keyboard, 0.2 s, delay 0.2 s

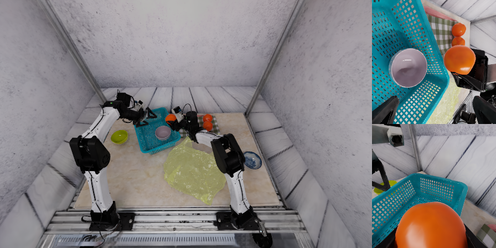R -103 625 589, -80 19 57, 59 7 81, 64. L -227 593 556, 70 66 28, 69 -72 -6, 94. Camera 804, -1 75 66, 100 1 0

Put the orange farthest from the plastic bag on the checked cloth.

R> d19 f26 w24 k4 e4 l4 x15 L> a55 f16 s5 q4 j5
